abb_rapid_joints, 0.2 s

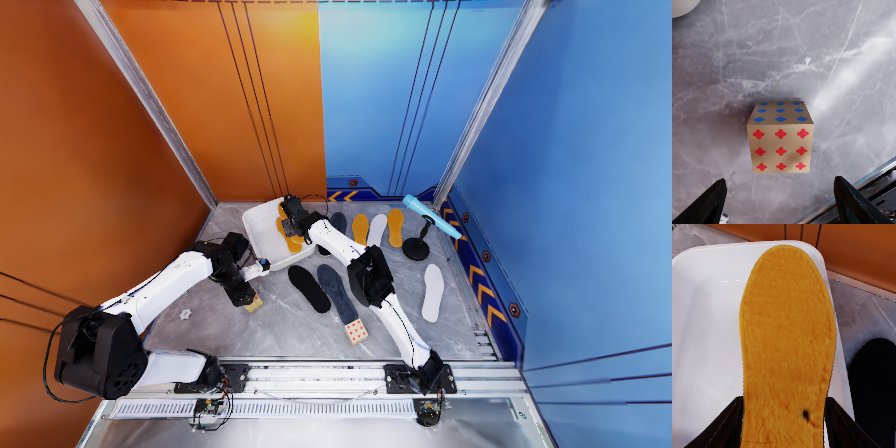R joints 42 143 132 -34 9 11, 501 110 131, 63 34 -70, 47 -89 -2, 55. L joints -13 83 58 -66 0 37, 227 250 97, -1 0 -100, -76 -65 0, 79. Camera -61 -64 788, 65 0 -76, 0 -100 -1
T_ROB_R: MoveAbsJ [41.9,143.1,131.7,-33.9,8.7,10.7], vmax, fine, tool0;
T_ROB_R: g_MoveTo 55.0;
T_ROB_L: MoveAbsJ [-13.0,83.4,58.5,-65.6,0.3,37.0], vmax, fine, tool0;
T_ROB_L: g_MoveTo 79.2;

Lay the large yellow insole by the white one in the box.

T_ROB_R: MoveAbsJ [42.5,150.0,140.8,-36.4,7.8,9.3], vmax, fine, tool0;
T_ROB_R: g_MoveTo 44.4;
T_ROB_L: g_MoveTo 79.6;
